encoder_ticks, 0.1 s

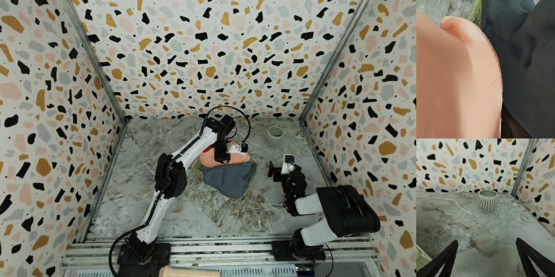R joints 4 88 10 64 9 -1, 354 -306 96, 97 -9 -24, -8 -100 6, 94. L joints -39 135 134 -79 13 52, 362 -35 122, -2 -29 -96, -100 4 1, 32. Camera -125 62 875, 64 -2 -77, -2 -100 0
2091,3048,2163,2771,2155,2034,94,1609,3590,3576,1152,2198,2641,32

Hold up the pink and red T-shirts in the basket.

2091,3048,2163,2771,2155,2034,94,1613,3600,3581,1157,2188,2646,0
